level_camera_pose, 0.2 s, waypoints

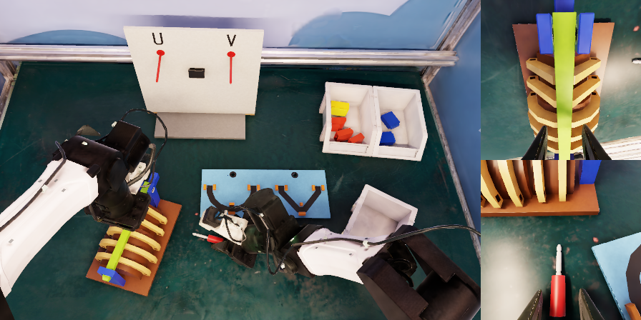R -15 840 261, -70 69 20, 29 1 96, 34. L -198 750 269, -1 100 -1, 96 1 -27, 35. Camera 859, 3 88 48, 100 -3 0
R496710315430569520529501596034 L451688317499600499596501473035

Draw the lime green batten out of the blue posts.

R499706314430568521528500596035 L451691318499600499596500472035
